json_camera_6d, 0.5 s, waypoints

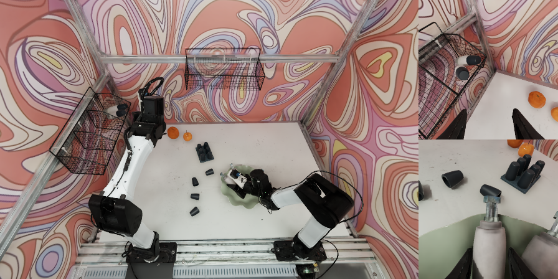R 108 213 916, -71 -7 70, 51 -74 44, 41. L -281 -103 769, -56 -32 76, 83 -25 51, 54. Camera 896, -1 -63 -78
{"right": {"position": [0.108, 0.213, 0.916], "rotation": [-0.489, -0.670, -0.558, 0.511, -0.739, 0.438], "gripper": 0.041}, "left": {"position": [-0.281, -0.103, 0.769], "rotation": [-0.025, -0.914, -0.404, 0.826, -0.247, 0.507], "gripper": 0.054}}

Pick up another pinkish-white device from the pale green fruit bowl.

{"right": {"position": [0.111, 0.218, 0.919], "rotation": [-0.500, -0.676, -0.541, 0.512, -0.735, 0.445], "gripper": 0.040}, "left": {"position": [-0.140, -0.022, 0.869], "rotation": [0.217, -0.968, 0.124, 0.972, 0.227, 0.068], "gripper": 0.054}}
